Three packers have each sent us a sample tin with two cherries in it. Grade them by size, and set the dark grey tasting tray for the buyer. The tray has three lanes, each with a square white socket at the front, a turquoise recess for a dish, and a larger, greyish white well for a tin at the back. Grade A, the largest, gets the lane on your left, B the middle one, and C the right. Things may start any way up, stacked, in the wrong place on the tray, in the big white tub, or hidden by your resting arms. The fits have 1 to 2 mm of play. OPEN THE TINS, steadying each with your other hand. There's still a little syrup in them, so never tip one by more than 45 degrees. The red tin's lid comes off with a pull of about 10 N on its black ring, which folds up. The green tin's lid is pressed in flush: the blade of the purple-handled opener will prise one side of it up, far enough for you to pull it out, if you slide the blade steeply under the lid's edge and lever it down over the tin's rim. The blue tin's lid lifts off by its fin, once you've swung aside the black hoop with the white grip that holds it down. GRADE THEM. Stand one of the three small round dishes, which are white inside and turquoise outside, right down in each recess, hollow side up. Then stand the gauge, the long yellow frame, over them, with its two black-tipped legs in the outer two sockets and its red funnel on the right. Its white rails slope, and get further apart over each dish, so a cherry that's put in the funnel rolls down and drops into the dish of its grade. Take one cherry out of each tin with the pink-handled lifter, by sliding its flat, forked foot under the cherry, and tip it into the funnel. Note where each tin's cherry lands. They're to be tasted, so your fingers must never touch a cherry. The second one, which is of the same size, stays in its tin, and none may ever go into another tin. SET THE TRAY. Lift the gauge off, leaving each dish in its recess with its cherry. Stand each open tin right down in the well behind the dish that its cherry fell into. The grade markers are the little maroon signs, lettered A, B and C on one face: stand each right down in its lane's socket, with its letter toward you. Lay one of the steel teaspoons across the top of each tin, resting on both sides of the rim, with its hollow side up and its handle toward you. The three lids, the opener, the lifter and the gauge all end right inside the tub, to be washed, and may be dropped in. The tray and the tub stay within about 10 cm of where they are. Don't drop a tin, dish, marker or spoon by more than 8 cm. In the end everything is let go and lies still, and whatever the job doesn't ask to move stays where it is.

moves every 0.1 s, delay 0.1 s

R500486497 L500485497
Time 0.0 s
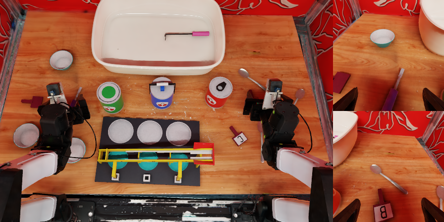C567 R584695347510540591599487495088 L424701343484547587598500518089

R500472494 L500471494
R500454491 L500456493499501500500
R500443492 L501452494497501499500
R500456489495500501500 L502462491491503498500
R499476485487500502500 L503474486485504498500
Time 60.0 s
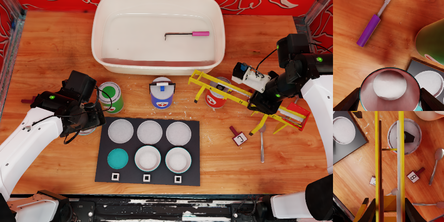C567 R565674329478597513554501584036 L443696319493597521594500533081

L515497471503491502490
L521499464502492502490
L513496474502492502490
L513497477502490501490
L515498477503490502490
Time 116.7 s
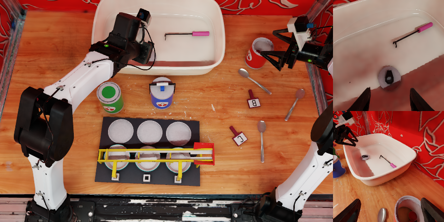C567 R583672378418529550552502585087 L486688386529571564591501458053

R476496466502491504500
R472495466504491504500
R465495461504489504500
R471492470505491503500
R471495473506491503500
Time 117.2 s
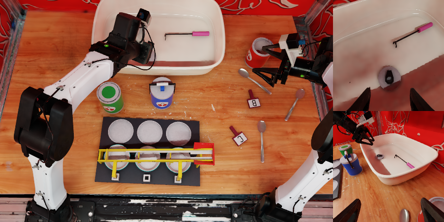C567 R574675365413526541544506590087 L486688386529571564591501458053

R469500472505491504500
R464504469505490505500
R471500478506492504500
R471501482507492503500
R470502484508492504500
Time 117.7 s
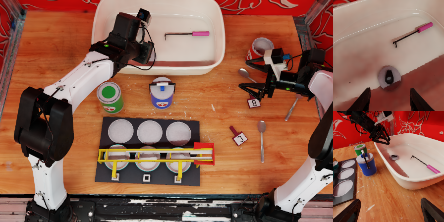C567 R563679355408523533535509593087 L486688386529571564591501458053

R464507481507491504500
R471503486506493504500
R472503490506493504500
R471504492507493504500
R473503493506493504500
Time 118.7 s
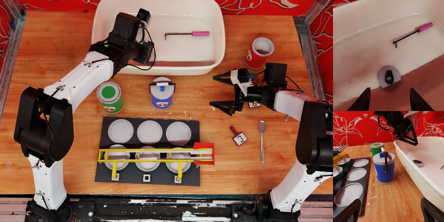C567 R539691345402515515516504599087 L486688386529571564591501458053

R468519504503492505500
R478510503504494504500
R480507503504495504500
R482507503504495504500
R484507502503495503500
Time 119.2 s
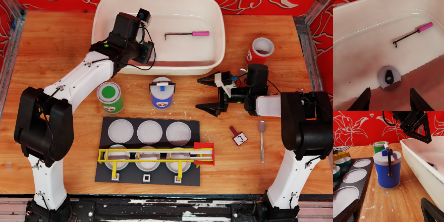C567 R529697346401510508509503600087 L486688386529571564591501458053

R484509501502495502500
R486505503503495502500
R486504505504495502500
R489504503503496502500
R490504502502496502500
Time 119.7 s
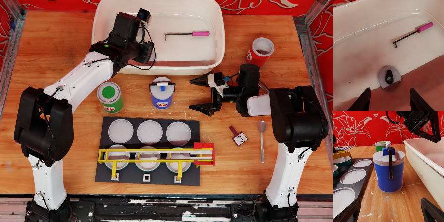C567 R524700347400508503503503600087 L486688386529571564591501458053

R490504502502496502500
R489505502503496502500
R488505502503495502500
R490505502502495502500
R492503502502497502500
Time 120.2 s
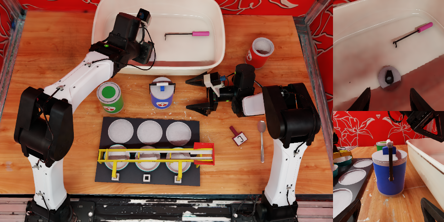C567 R521702348400506500500503600087 L486688386529571564591501457053

R495502501502498501500
R496502499
R496502499
R496502499
R496502499
R497502500
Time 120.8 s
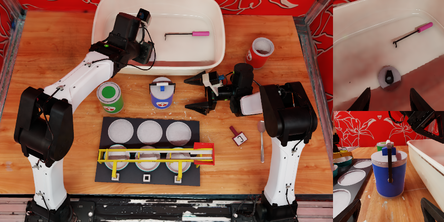C567 R520702348400505498498502600087 L486688386529571564591501457053

R499502500
R500502501
hold
hold
hold
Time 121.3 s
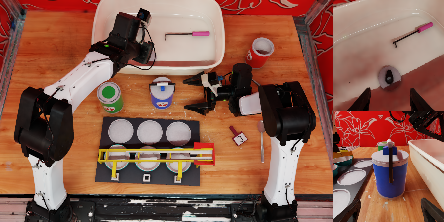C567 R519703348400505497497502600087 L486688386529571564591501458053

hold
R493500500
R485500501
R486500501
R491500503
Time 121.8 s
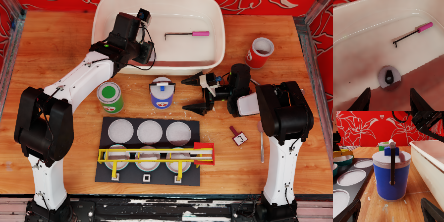C567 R518703348400505496496500600087 L486688386529571564591501458053

R499499505499503500500
R501499506499503500500
R490500505499503499500
R480501504498503499500
R480501503499503499500
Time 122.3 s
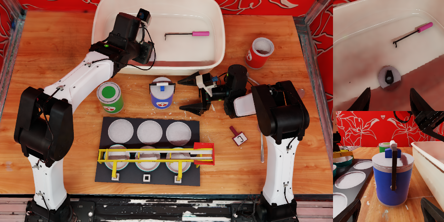C567 R514702347400504495495499600087 L486688386529571564591501458053

R479502502
R483501504499503500500
R484500505499503500500
R485500504499503500500
R487499504499503500500
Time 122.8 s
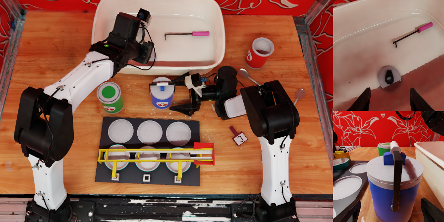C567 R506703347400505494494499600087 L486688386529571564591501458053

R489500504499503500500
R490500504499503500500
R491501504499503500500
R490501503
R492500503
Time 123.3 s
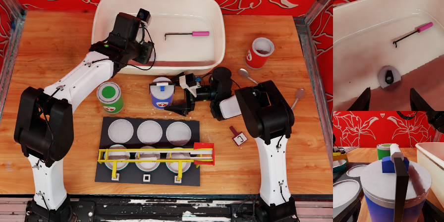C567 R502703347400505495495499600087 L486688386529571564591501458053

R495500503
R498500503
R499500503
R499500503
R499500503
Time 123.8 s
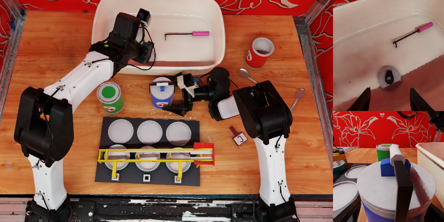C567 R501703347400505495495500600087 L486688386529571564591501458053

R499500502
hold
hold
hold
hold
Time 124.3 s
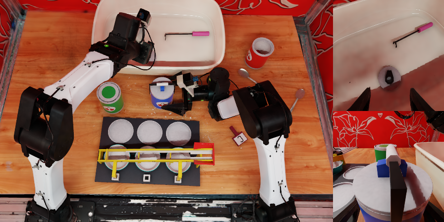C567 R501703348400505497497500600087 L486688386529571564591501458053

hold
R500501500500500500460 L500500500500500500472
R500501500500500500460 L500500500500500500472
R500500500500500500460 L500500500500500500485
R500500500500499500460
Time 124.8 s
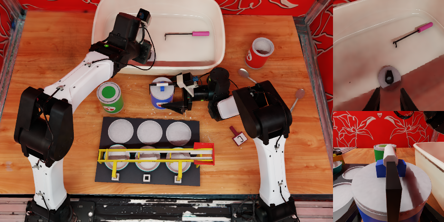C567 R501703348400505497497500600076 L486688386529571564591501458026

R500500499500499500460
hold
R500490500 L501494486495495501500
R500480499 L502489473490491502500
R499476499 L501486469489490502500
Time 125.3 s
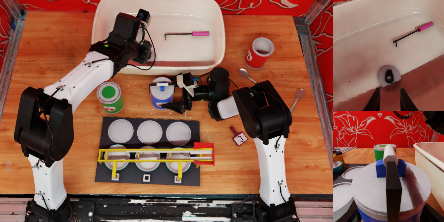C567 R501703348400505497497500600076 L486688386529572563591500458025

R494472498 L503474463488488501500
R489467496 L501461460489486501500
R488465495503500501490 L498457464491486501500
R486474495505500502490 L498458460490485501500
R485486496505501502490 L496463455488484502500
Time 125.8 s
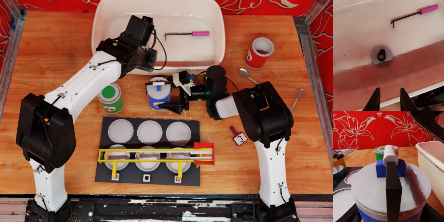C567 R497701347400506496496505600076 L488686373518584552596497471025

R487493497505501502490 L494470457488485503500
R492498499505501502490 L493470454487485503500
R497502501504501502490 L492469455487485503500
R500503503504501502490 L492468456488485503500
R501497504505501503490 L492474466491489503500
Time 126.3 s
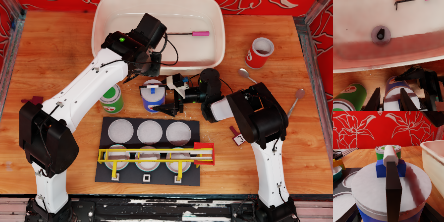C567 R493703345400507496496504600076 L490679359509591540599496487025

R501496504504501502490 L491482469492490504500
R501497503503501502490 L490486471492491504500
R501498503 L492485474493492504500
R501498503 L494486477494493503500
R501499503 L494489480494494503500
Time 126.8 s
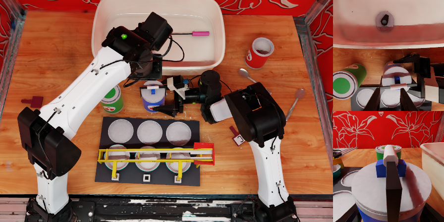C567 R493703345400505496496501600076 L489674352505594533600496496025

R501499503 L494493481494495504500
R501499503 L494494482494496504500
R501500502 L496494482495496504500
R501500502 L496494483495496504500
R501500502 L496494486496497503500
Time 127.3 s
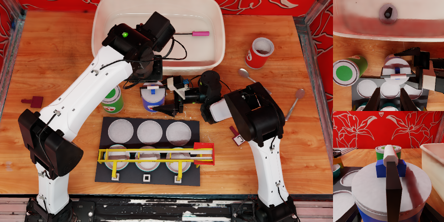C567 R493703345400505496496500600076 L489671347502596528600497502025

R501500502 L495495489497498503500
L495497491497499503500
L496496492498499503500
L496496493
L497496493
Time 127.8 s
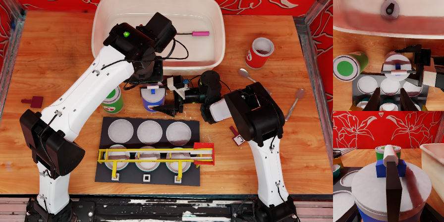C567 R493703345400505496496500600076 L489670345501597526600498504025

L497497494
L497497496
L497499499
L498499500
hold
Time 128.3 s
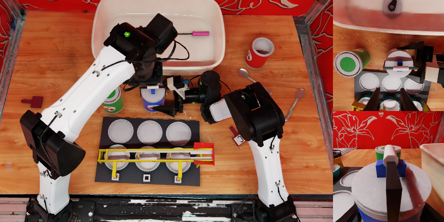C567 R493703345400504496496500600076 L488670343498597524600501504025

hold
hold
hold
L507504510
L512508519
L512509519
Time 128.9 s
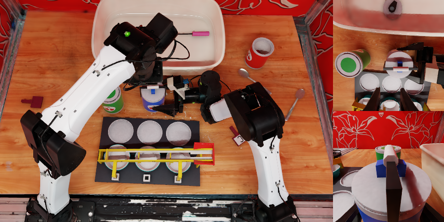C567 R493703345400504496496500600076 L488669344498597525600501505025

L509514516
L506513512
L507511514
L506510512
L503512507
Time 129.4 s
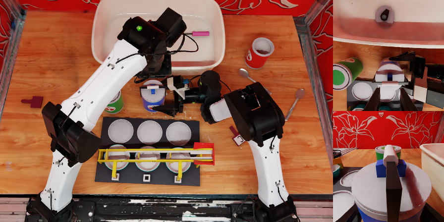C567 R493703345400504496496500600076 L494673352499597526600500505025

L501512503
L500512502
L500514503
L500515504
L501513504
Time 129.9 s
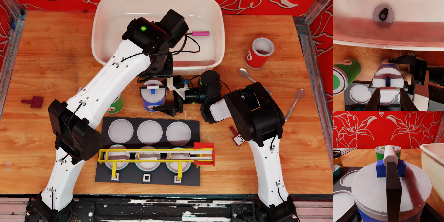C567 R493703345400504496496500600076 L495677353498597525600501505025

L501510504
L500506503
L500503503
L499503502
L499503501
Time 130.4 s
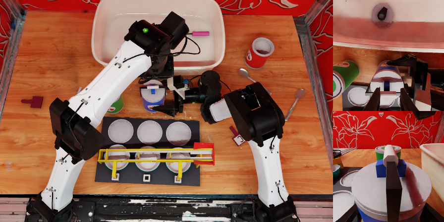C567 R493703345400504496496500600076 L495679353498597525600501505025

L499503501
L499503501
L499501501
hold
hold
hold
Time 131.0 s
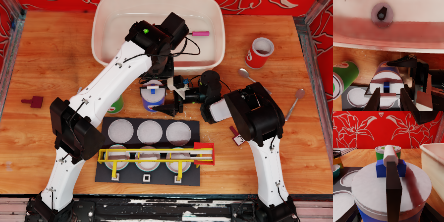C567 R493703345400504496496500600076 L495680354498597525600501504025

hold
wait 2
L499509499500501499500
L498518499
L497523500500502498500
L501516504504502496500
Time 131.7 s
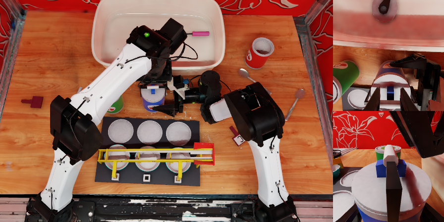C567 R493703345400504496496500600076 L494685353496597522600504504025

L505502507506502495500
L506493505505502495500
L507492497503501496500
L505493487502501497500
L505493480
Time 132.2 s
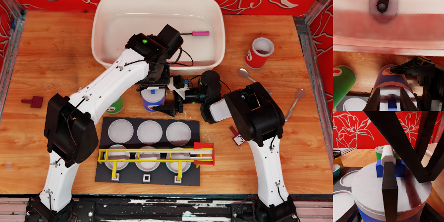C567 R493703345400504496496500600076 L493691354498597524600502502025

L504493476
L506494473
L506494471
L506494472
L505493472
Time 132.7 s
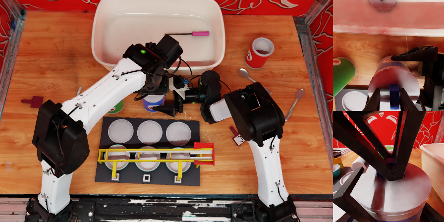C567 R493703345400504496496500600076 L493691346499597525600501501025

L505494474
L505495474
L504498477
L503500480
L503503482
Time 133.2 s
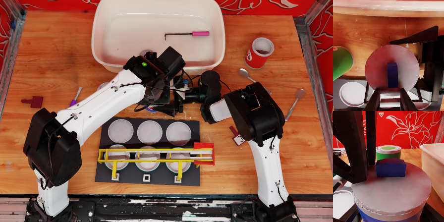C567 R493703345400504496496500600076 L494691339500597526600500502025

L503506482
L503510481
L503513479496500501500
L503513480495500501500
L503513480494501501500
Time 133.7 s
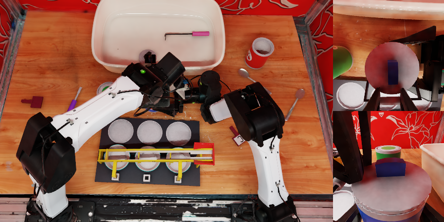C567 R493703345400504496496500600076 L494691338500595531600499503025

L503504480493501501500
L502495480492501501500
L502491487492501501500
L502486495493501501500
L502490510495501501500
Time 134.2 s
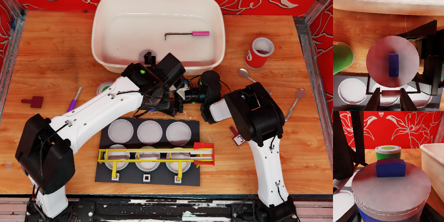C567 R493703345400504496496500600076 L494689336500596528600499503025

L501497518497501501500
L498503515497501502500
L498504513497501502500
L501501512
L503499513
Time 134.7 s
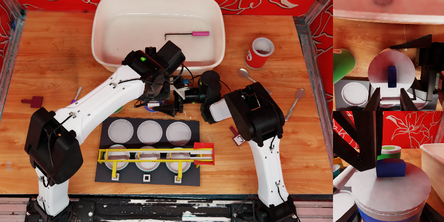C567 R493703345400504496496500600076 L494688342500596526600500503025

L501500512
L501501509
L501501505
L502501502
L502503500
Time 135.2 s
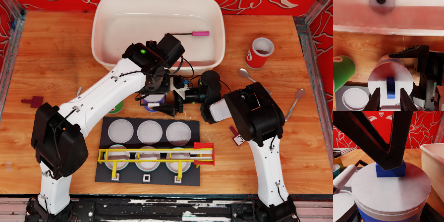C567 R493703345400504496496500600076 L494687346500596526600500502025

L502505501
L503508501
L502510502
L502510501
L502510501
L502509500
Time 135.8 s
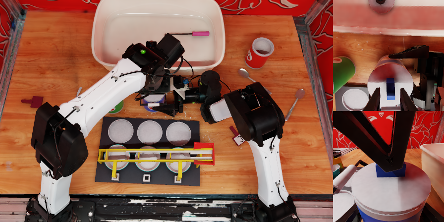C567 R493703345400504496496500600076 L494688346500596527600499502025

L502508500
L502508500
L501508500
L501507500
L501504500
hold
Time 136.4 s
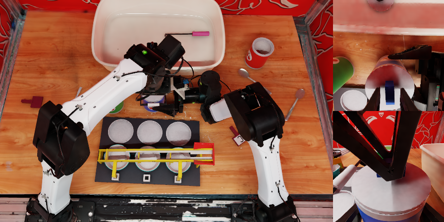C567 R493703345400504496496500600076 L494690346500597525600500502025

hold
hold
hold
L500499500500500500475
L500499500500500500475
L500499500500500500489
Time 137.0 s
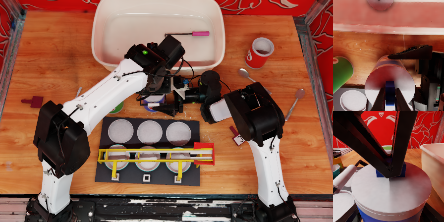C567 R493703345400504496496500600076 L494690346500597525600500502012

L500499500500500500489
L500499500500500500489
L500494500
L500488500
L496480500
L492474500
L480471497
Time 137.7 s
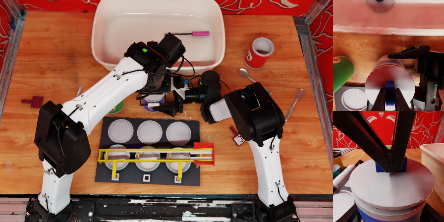C567 R493703345400504496496500600076 L494688347500597525600500502012

L470468494502501500490
L478469480506502500490
L488470468509504499490
L499475467510505498490
L512483477510504498490
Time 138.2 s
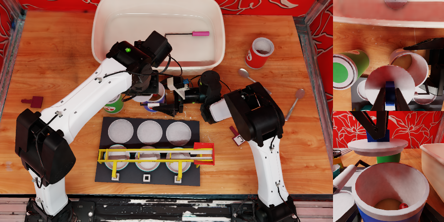C567 R493703345400504496496500600076 L485682341498597525600502501012

L515489488509501498490
L514493493507499498490
L511492493506498498490
L508491494506498498490
L507491495505498499490
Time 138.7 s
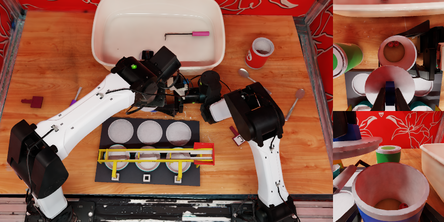C567 R493703345400504496496500600076 L490682334500596529600501496012

L507491495505498499490
L507490494505498499490
L507491494505498499490
L504491496505498499490
L502491498504498499490
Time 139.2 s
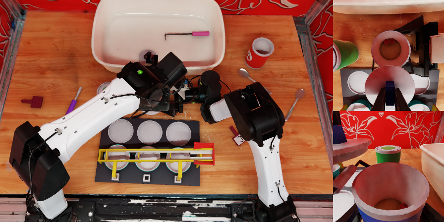C567 R493703345400504496496500600076 L493682332500596530600501496012

L500491500504498499490
L499491500504498499490
L499491500504499499490
L499491500504499499490
L500492499504499499490
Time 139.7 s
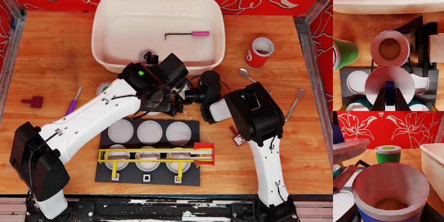C567 R493703345400504496496500600076 L494682332500595530600501497012

L500492499503499499490
L500493500
L500497501
hold
hold
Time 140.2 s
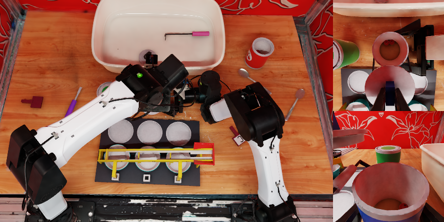C567 R493703345400504496496500600076 L493680332500594533600501498012

hold
L500488499
L500477498
L500466501501500499490
L499462503
L495464509503501500490
L492466514505501501490
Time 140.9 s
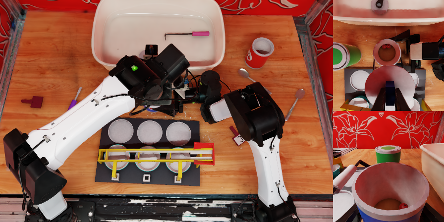C567 R493703345400504496496500600076 L495668333504593537600496498012

L491473527508502503490
L489475538510501503490
L490486547511501504490
L492498550511501505490
L497505543509502505490
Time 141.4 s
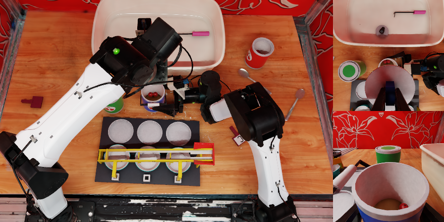C567 R493703345400504496496500600076 L492655344506587550600494499012

L500508545510502504490
L501508549512502503490
L501508546511501502490
L500515548511501503490
L501523549510501504490
